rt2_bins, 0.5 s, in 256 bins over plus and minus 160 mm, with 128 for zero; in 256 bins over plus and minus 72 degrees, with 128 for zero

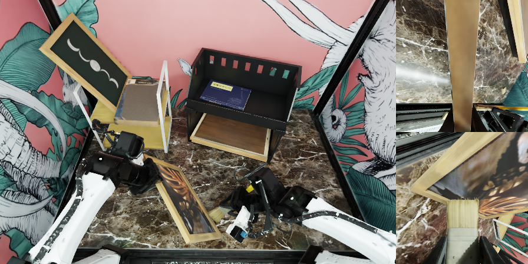R 165 -45 139, 13 67 -73, 36 66 66, 37. L 230 183 199, 27 -43 -86, 45 -74 51, 14. Camera -120 52 880, 63 0 -77, 1 -100 0

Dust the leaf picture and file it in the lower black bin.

0 129 126 132 128 128 128 255 128 128 128 128 128 128 255
